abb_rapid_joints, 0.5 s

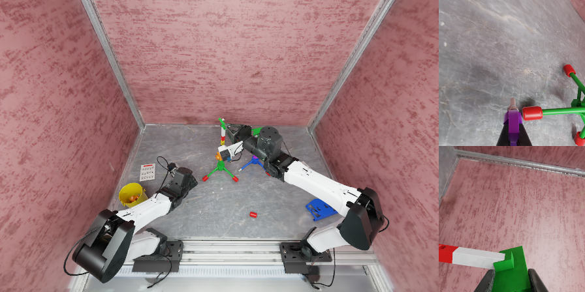R joints 39 87 69 16 -6 -98, 372 28 367, 70 71 -5, -7 14 99, 33. L joints -26 70 24 2 -11 -57, 300 200 83, 73 -13 -67, 36 -76 54, 7. Camera -120 75 863, 63 -2 -78, 0 -100 3
T_ROB_R: MoveAbsJ [39.4,86.7,68.6,16.2,-6.3,-97.6], vmax, fine, tool0;
T_ROB_R: g_MoveTo 32.5;
T_ROB_L: MoveAbsJ [-25.7,69.5,24.0,2.3,-11.2,-57.0], vmax, fine, tool0;
T_ROB_L: g_MoveTo 6.6;

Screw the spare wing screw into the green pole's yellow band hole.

T_ROB_R: g_MoveTo 20.0;
T_ROB_L: MoveAbsJ [-15.3,68.4,26.2,8.6,18.5,-65.7], vmax, fine, tool0;
T_ROB_L: g_MoveTo 0.0;
